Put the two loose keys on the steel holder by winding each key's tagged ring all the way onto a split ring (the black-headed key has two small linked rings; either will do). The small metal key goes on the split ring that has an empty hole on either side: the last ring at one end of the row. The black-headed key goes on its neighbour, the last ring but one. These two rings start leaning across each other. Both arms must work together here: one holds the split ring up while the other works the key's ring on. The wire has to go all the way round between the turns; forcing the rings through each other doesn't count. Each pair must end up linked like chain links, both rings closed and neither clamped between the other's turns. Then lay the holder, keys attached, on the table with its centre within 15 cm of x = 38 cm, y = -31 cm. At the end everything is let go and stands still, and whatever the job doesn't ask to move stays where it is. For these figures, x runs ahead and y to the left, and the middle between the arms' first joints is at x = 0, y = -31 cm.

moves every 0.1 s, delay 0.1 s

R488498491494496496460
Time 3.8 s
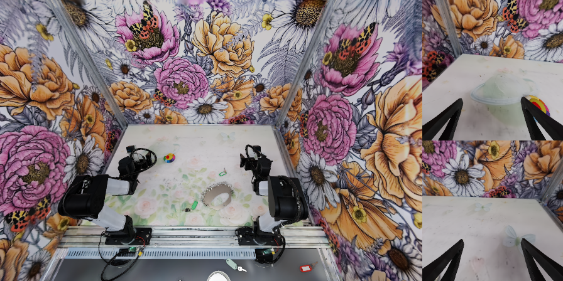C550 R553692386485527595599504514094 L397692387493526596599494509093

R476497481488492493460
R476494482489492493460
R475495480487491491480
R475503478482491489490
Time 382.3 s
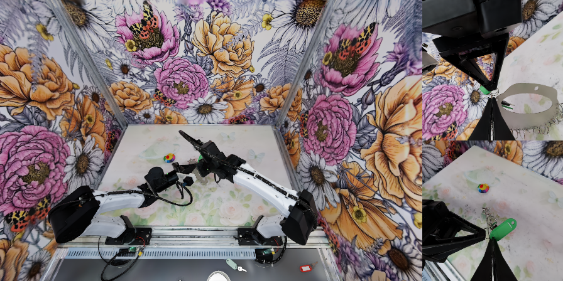C550 R486665353455573551578505562002 L479667353582503558529584454002

R501505501 L501499498
R501505501 L501499498
R501505501 L501499499
R501505501 L501499499
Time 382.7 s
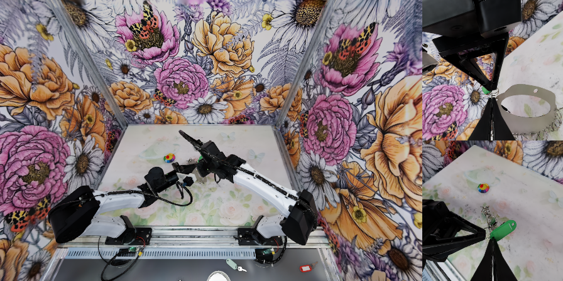C550 R486666353455573551578505562002 L479667353582503558529584454002

R501505501 L501499499
R501505501 L501499499
R501505501 L501499499
R501505501 L501499499
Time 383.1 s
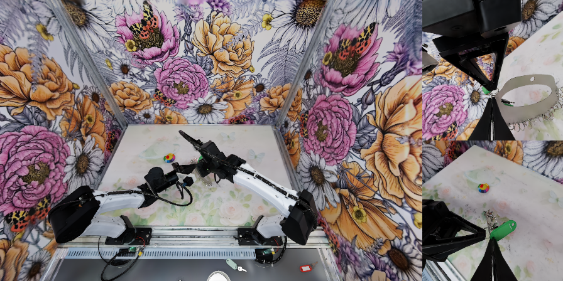C550 R486666353455573551578505562002 L479667353582503558529584454002

R501505501
R501505501
R501505501
R501505501
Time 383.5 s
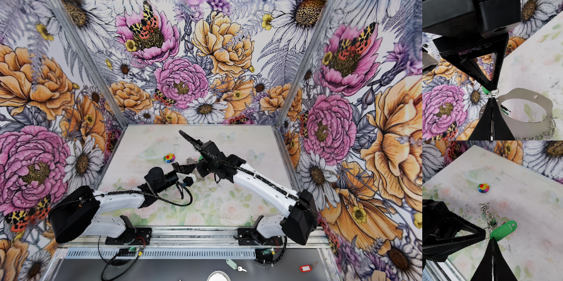C550 R486666353455573551578505562002 L479667353582503558529584454002

R501505501
R501505501
R501505501
R501505501
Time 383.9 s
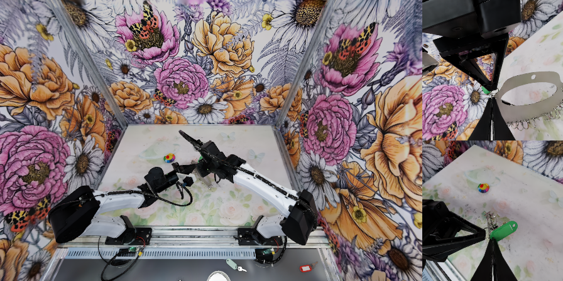C550 R486666353455573551578505562002 L479667353582503558529584454002

R501505501
R501505501
R501504501
R501504501
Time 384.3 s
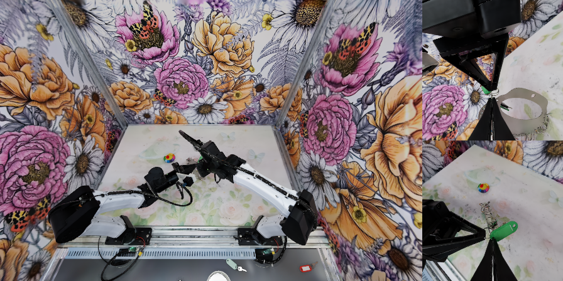C550 R486666353455573551578505562002 L479667353582503558529584454002

R501505501
R501505501
R501504501
R501504502
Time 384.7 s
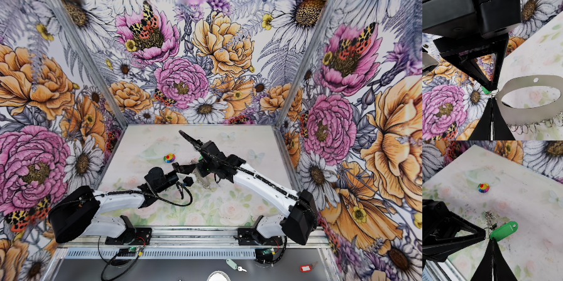C550 R486666353455574551578505562002 L479667353582503558529584454002

R501504502
R501505501
R500505501
R500504502
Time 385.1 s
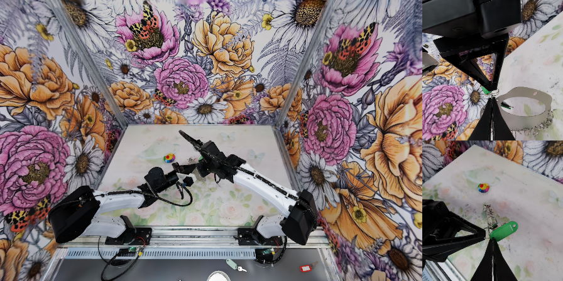C550 R486666353455574551578505562002 L479667352582503558529584454002

R501505502
R501505502
R500505502
R500505502
R500505502
R500504502
R500504502
R500505502
R500505502
R500504502
R500505502
R500505502
R500504502
R500504502
R500505502
R500505502
R500505502
R500505502
R500504502
R500504502
R500504502
R500505502
R500504502
R500504502
R500504502
R500504502
R500505502
R500504502
R500505502
R500505502
R500505502
R500504502
R500504502
R500505502
R500504502
R500505502
R500504502
R500504502
R500504502
R500504502
R500504502
R500504502
R500505502
R500505502498500496500 L500499500503500502499
R499505503495500493500 L500499500505500504499
R499505503493500491500 L500499500508500506499
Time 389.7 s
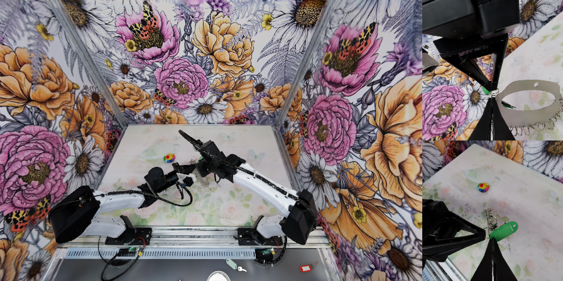C550 R486666353456575550579505562002 L479667352582503557529584454002

R499505503491500491500 L500499500510500507499
R499505503491500491500 L501499499511501508499
R499505503491500491500 L501500499511501508499
R499506503491500491500 L501500499511501509499
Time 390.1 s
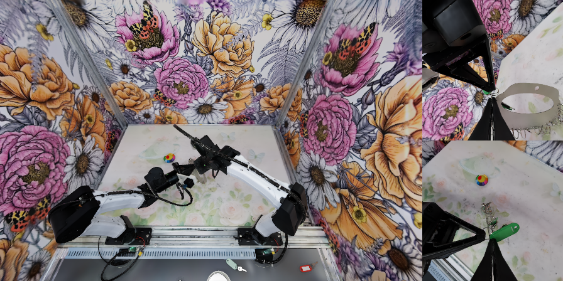C550 R485665353463583542579505561002 L479666353581503558524589461002

R499506503491500491500 L501500499511501509499
R499506503494500493500 L501500498509502507499
R500506502497499496500 L502500498506502505499
R500506502 L502500498504502503499
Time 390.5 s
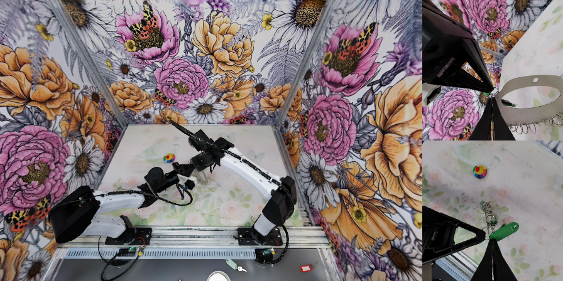C550 R485665353470589534580504560002 L479666353581503558519593469002

R500506503 L502500498503502502499
R499506503 L502500498502502502499
R499506503 L502500498502502502499
R499506503 L501500499
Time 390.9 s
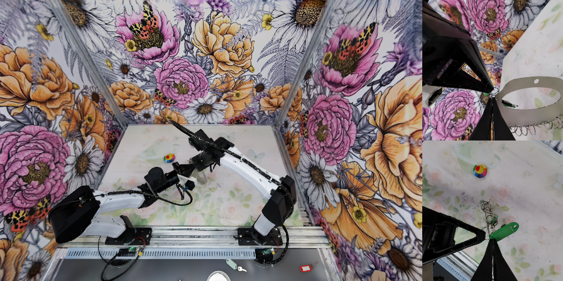C550 R485665353470589533580505560002 L479666353581503558517594470002

R499506503 L501499499
R499506504
R499505504
R498505505
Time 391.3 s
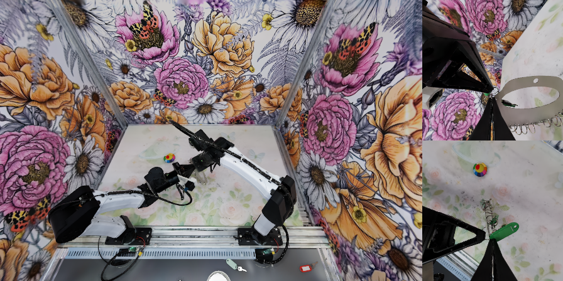C550 R486666353470590533580505560002 L479667352582504557516595471002

R498505505
R498505505
R498505506
R498505506
